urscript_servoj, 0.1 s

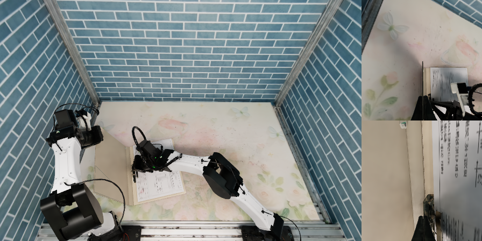R joints 60 143 112 -14 -13 61, 284 269 28, 14 71 -69, 13 -71 -69, 0. L joints 26 80 72 -49 24 0, 342 391 204, 61 -15 -78, 21 -92 34, 3. Camera -130 55 896, 63 -1 -78, 0 -100 1
servoj([1.0490, 2.4965, 1.9481, -0.2445, -0.2324, 1.0637]) # right
rq_move(255) # right
servoj([0.4516, 1.4047, 1.2486, -0.8621, 0.4153, -0.0068]) # left
rq_move(248) # left

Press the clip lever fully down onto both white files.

servoj([1.0955, 2.4252, 1.8429, -0.1670, -0.2371, 1.1002]) # right
rq_move(255) # left
